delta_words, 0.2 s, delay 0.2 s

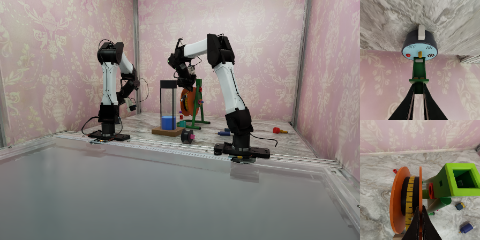R 63 55 1206, 35 70 63, 89 -4 -45, 5. L -406 159 1295, -64 75 16, -24 1 -97, 15. Camera 273, 0 19 98, 100 0 0

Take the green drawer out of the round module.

R right 0 tipaway 0 close 5 L right 5 up 22 near 4 cw 1 tipright 3 close 15
